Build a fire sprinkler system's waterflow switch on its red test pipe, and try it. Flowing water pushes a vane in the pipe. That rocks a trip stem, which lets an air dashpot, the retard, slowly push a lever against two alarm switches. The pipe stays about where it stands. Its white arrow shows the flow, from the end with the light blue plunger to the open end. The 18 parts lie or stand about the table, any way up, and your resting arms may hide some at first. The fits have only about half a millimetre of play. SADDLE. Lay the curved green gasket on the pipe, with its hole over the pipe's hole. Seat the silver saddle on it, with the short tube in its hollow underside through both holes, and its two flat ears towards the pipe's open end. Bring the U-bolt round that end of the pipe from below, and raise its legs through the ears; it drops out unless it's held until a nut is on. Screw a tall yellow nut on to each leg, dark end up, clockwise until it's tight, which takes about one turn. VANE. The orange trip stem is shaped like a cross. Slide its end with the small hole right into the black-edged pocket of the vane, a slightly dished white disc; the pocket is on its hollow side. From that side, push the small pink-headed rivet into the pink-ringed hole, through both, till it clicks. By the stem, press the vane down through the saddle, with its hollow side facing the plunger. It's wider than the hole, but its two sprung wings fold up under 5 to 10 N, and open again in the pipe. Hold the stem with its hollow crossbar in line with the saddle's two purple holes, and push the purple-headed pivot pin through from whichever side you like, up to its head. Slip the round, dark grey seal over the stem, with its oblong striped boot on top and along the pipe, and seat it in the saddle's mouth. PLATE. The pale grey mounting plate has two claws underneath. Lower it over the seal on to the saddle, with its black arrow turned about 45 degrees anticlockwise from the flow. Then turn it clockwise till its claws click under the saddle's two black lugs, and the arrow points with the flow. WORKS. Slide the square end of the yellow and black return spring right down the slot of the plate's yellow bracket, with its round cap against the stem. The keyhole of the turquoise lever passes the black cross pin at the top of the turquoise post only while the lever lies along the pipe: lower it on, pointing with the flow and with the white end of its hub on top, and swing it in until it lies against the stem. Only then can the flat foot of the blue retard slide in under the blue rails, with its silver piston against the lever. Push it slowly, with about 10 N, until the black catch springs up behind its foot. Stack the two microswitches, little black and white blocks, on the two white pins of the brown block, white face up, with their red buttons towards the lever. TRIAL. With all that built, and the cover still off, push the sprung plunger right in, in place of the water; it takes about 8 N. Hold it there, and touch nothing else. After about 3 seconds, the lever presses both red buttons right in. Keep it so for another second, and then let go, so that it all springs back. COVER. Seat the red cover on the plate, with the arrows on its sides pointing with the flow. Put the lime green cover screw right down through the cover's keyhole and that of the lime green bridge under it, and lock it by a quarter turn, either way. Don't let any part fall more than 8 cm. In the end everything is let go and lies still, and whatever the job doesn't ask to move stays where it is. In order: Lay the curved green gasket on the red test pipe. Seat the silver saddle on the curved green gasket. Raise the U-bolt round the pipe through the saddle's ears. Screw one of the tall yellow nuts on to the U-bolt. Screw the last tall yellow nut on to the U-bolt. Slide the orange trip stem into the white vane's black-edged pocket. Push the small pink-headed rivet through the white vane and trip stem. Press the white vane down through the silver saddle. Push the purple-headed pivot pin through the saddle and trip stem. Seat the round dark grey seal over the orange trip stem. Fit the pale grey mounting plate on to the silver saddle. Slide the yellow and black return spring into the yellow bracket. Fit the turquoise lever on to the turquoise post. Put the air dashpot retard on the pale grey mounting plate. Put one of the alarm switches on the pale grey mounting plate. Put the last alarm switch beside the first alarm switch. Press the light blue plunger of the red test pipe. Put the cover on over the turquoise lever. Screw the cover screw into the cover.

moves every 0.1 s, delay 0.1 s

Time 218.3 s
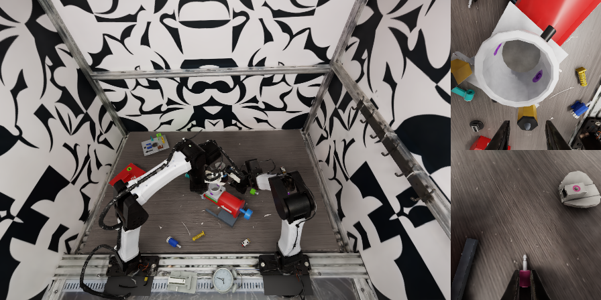C551 R502728378440575528543501590010 L468694350497600498507499400036

R488432499 L453477507505465491500
R482424500503500501491 L443473508507460488500
R472433504495508497491 L438474508508459487500
R468445509487516493491 L440479510509459486500
R460460515482527489491 L442486511508460487500
